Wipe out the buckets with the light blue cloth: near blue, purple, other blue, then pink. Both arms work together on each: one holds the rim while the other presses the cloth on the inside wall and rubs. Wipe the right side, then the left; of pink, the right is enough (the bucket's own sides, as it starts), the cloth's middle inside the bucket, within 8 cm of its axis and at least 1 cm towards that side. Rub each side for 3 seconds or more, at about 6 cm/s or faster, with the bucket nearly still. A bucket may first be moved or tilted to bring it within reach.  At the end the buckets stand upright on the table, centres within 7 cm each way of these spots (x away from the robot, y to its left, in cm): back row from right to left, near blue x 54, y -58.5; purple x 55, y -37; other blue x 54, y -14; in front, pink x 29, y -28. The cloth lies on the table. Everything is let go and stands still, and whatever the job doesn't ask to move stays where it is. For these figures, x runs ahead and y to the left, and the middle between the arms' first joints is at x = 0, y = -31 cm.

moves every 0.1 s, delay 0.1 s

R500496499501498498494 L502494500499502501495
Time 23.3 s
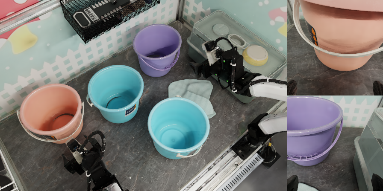C559 R560694420448534578581492558094 L435713326433531568570496571093

R500492498501496496494 L504488500497504502495
R498482496503492491481 L510472501494509506485
R498469495506488488484 L514456503492514509487
R496462496508484485481 L517450506489518511483
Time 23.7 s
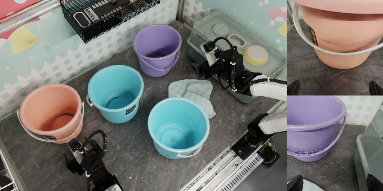C559 R560696419447538576579489560081 L436712325434533568572499570083

R496467494508482482489 L519453507487521512489
R494480494507481479491 L520467506483522511488
R494489493506480478500 L521479505480522510493
R493495495506480477500 L521485507480522511494
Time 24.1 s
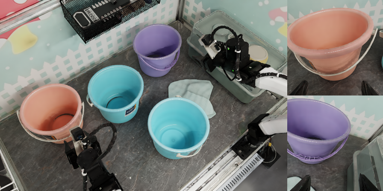C559 R558683419442538571567473569061 L440694327442529576581514557063

R492499498505480477500 L521487508482523511500
R490501498505480477500 L521489508483523512500
R491500498506480478500 L520489509484524512500
R492499498506480478500 L519487509485524513500
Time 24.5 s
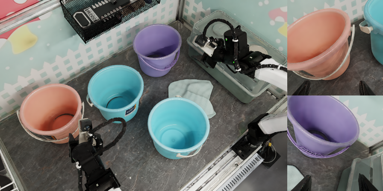C559 R554681419438548562543455578059 L446690330456540581589533532058

R492498498506480478500 L519487510486524513500
R492499499506480478500 L519490510486523513500
R492500498506479478500 L520493509485524512500
R492502497506479478500 L520492509485524512500
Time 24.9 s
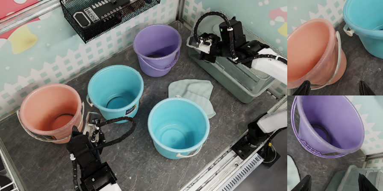C559 R551679420438557554518443580059 L449685333467546583588547509058

R491504496505479478500 L521491510485524512500
R491506496505479478500 L522491510485524512500
R491507495505479478500 L523493508485524512500
R491509495505479478500 L522495507485524512500
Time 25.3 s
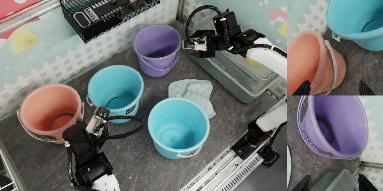C559 R548679422441566547491437577059 L453682336478554581580557483058

R492511496505479478500 L522496506485524511500
R493512497506480477500 L521498506485524511500
R494512497506480477500 L521499506485524511500
R494512497506481477500 L522501505485524511500
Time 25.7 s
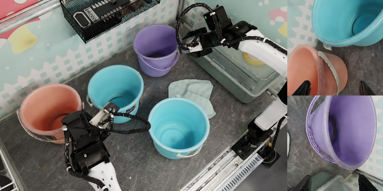C559 R545680423445573541468436570059 L457680339486563577569562462058

R495511498505481478500 L522502505484524511500
R498510498504485482500 L521503504484524511500
R501510497503488485500 L518505504484523511500
R504508496501493489500 L517506502484522511500
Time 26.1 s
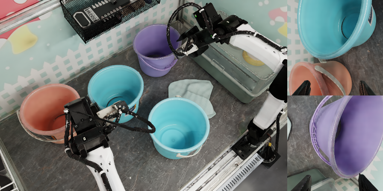C559 R541682423453580537443441557059 L462680344496573568547562437058

R503505496500496493500 L516507501484521512500
R502503497499498495500 L516507501484520512500
R502503497499498497500 L514506500485519511500
R501502497499498497500 L511506498487515509500
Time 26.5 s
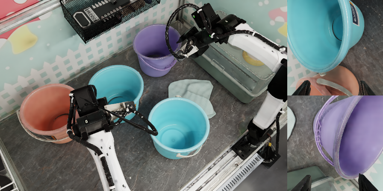C559 R541683423456582537438443554059 L467681347500581559525557422058

R501503497499499497500 L508506496488513507500
R501502498 L508505495489512507500
R501502499 L509504497489513507500
L508504497491510505500
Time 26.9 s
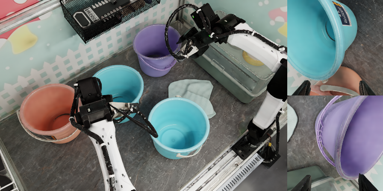C559 R542684422458583536436445553059 L469682348500586551509550414058

L507504496492508504500
L506504495492507503500
L505502496494505502500
L504501496495503501500
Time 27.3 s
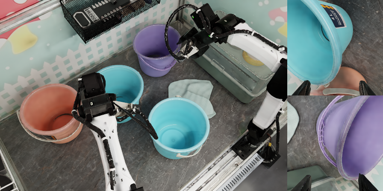C559 R542684422458584535435445553059 L470682349500589546501546411058

L503502495496502500500
L503501496497501499500
L503501497497501499500
L503501497
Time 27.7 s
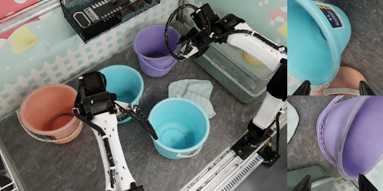C559 R542684422458584535435445553059 L470682349499590544498544410058

L503501498
L502501498
hold
hold
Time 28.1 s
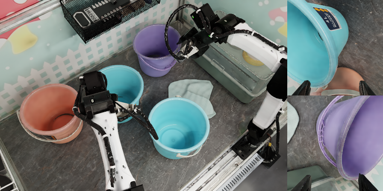C559 R542684422458584535435445553059 L471683348500591542498542409058

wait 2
R497502501 L500502503
R495505502 L500505505
R489512504500500501493 L500513510501500500493
R484518506500500501493 L500520514502500500493
R487516504 L500519512
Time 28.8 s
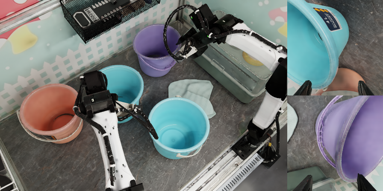C559 R541685423458584535435445553056 L471683348500591542498542409055

R488519504499500501494 L500521511501500499493
R491519503499501501494 L500518512501499500493
R491520504 L500519511
R493517501 L501516508
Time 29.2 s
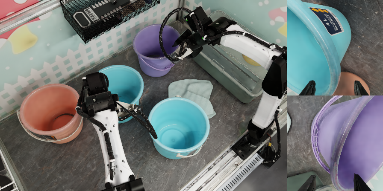C559 R537689425457583536435444552047 L471689352500591542496542409045

R494516501499501500494 L499515506500499499495
R495514501499501500494 L499513505501498499495
R496515501 L499513505
R496516501 L500514504
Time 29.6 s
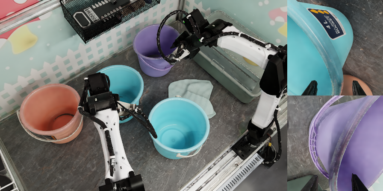C559 R535692426457583536435444551042 L472692354501590543496543410040

R497515499 L500512504
R497514499 L500512504
R498514499 L500513504
R499512499498502500483 L500511503499499499484
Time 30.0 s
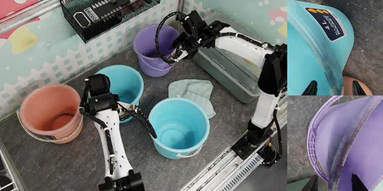C559 R533695427457583536435444551041 L471694355500590543496543410040

R500511498498502500483 L501509501499499499484
R500509497498502500491 L501507500499499499491
R500509497 L501505500
R501508496 L501505500
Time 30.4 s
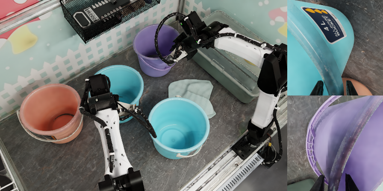C559 R533695428457583536435444551025 L471696355501590543496543410025

R501508496 L501505500
R501507497498501499484 L501505500500499499483
R500503499499500500484 L500504500500499499483
R501502499499500500492 L500502500500499500491
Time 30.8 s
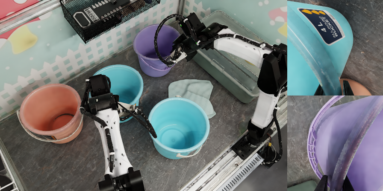C559 R533697427457583536436444553017 L472696355501590543496543410017

L500502500500499500492
L500502500500499500492
hold
R500500500500500500488 L500502499500500500484
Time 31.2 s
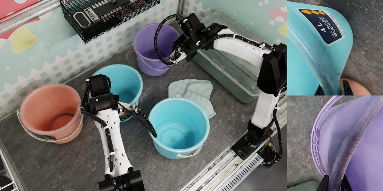C559 R533697427457583535436445553013 L471696355501590543497543410016

L500502498
L500501498
L500501498
hold
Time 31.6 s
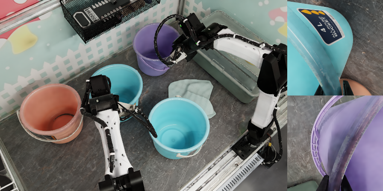C559 R533697427457583535436445553013 L471696356500590544498544410016

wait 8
L500499499
L501497499
L501490499
L502484499
R501498499 L509477500500498500490
R501496499 L517473500501495500490
R499490499 L521469492503492501490
R499484498 L520466483504490501490
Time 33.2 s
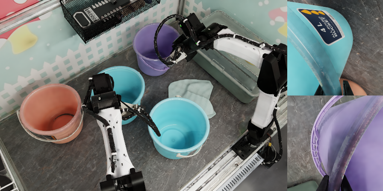C559 R533697427457583535436445553013 L475695353500592539499539408016

R494478495500499500490 L511468468505488501490
R487474493 L503469459506487501490
R483472494502498502490 L498472463508488502490
R478473492503497502490 L495473466509489502490
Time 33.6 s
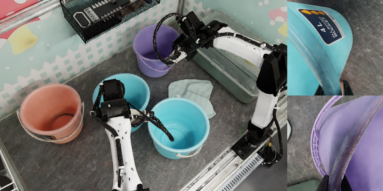C559 R532695424459585532434448554013 L481693342498594535507535406016

R476476490503497502490 L494476468510490502490
R475478489503497502490 L492478468510490502490
R470481485503497502490 L492477467510489503490
R466483484503497503490 L492477467510489503490
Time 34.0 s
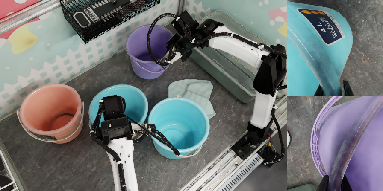C559 R526691420458585531432448551013 L481692329495594534513535407016

R465485484504497503490 L493479467509490503490
R463486482503497503490 L493480467508489503490
R462485482504497503490 L494481467508489503490
R463484484504498504490 L494482470508489503490
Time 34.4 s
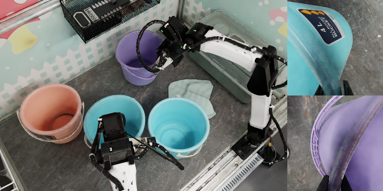C559 R515691412457586527428449547013 L481690315491593535522537409016

R463484483504498504490 L495485472507488503490
R462485483503499504490 L495487475508487503490
R464485485503499504490 L495488479508487503486
R463486483503499504490 L496491491507485502486
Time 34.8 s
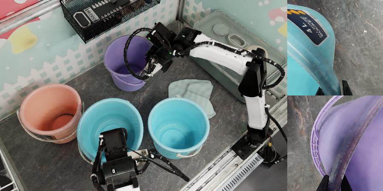C559 R503691404455586526426448544013 L481690303487593535530537412014

R463486481503499503490 L495491507507484503486
R468486485503499503490 L494490516508485503490
R470489485503499503490 L494493521508488503490
R473492486503499503490 L492494524509489503490
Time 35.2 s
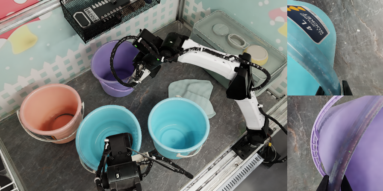C559 R493691398454585524425448541013 L482692300483594531539535415014

R480492492503500503490 L492491523510492504490
R480493492503500503490 L493492520511494504490
R481493493503501503490 L493493517511496504490
R483490496503501504490 L493491515511497503490
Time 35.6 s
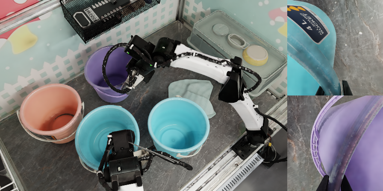C559 R486693392454586523424449539013 L482696303481594529545534417014

R486493497503501504490 L493489515511497504490
R489496498503501504490 L494487516512498504490
R491494501503501505490 L494486516512498504490
R491497502503501505490 L494486515511498504490
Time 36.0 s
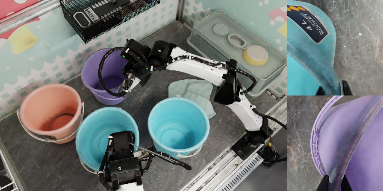C559 R484695390455586523423449539013 L481699303481594528545534417014

R492497503503501505490 L494487515511498503490
R492491503504500506490 L494487514511498503490
R495493502503500504490 L495488513510498503490
R497496501503500503490 L495488512509498503490
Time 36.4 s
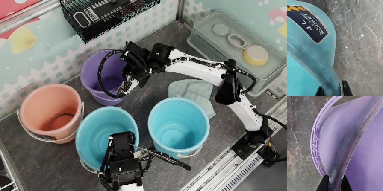C559 R482697390453585523424448539013 L481699303481593530545536418014

R498498501502500502490 L495488512509498503514
R499501501 L495488511508498503509
L495488511508498503526
R501502500 L496488508507499502517
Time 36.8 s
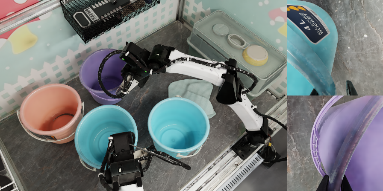C559 R481697391451584524426445539013 L480699305479592532545538419028

R502501500502500500514 L497489507506499502511
R502501500501500499511 L498490505505499501500
R502501500501500499509 L498492503504499501500
R501496500 L499494502
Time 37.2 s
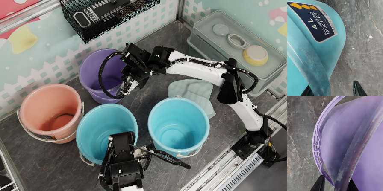C559 R481699391451584525426445539024 L480698306478591535545541421041

R501496500 L499495501
R501496499 L500497501
R501497499501500500519 L500497501
R501497499501500500519 L500497501
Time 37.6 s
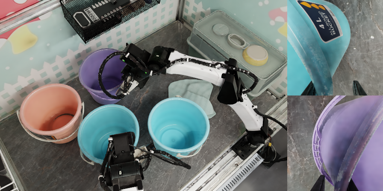C559 R481699391451584525426445539028 L480697306478590537545543422041

R501497499501500500510 L500498501
R500496500
R499496501
R499496501
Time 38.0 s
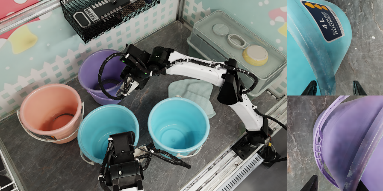C559 R482699390452584525425446538042 L480696307478590537545544422041

R499495501
R499495501
R499496501
R499496501
R499496501
R499496501
R499496500
R499496501
R499496500
R499496500
R499496501
R499496500
R499497501
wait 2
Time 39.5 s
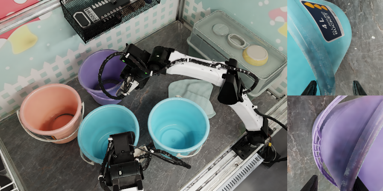C559 R482698390452584526426445538042 L480696306478590537545544422041

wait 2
R502497499 L501496498
R504493498 L502492497
R510480495499500500505 L504479493
R516469492499500500505 L506468489
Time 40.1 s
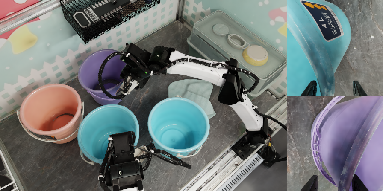C559 R482697390451583526426445538043 L480695306478590537545543422041

R522461491498503499500 L500460489500500500506
R527460491497505498500 L493459490499500500506
R529477493495510496500 L480474497
R531497495492514494500 L469491505496502500500
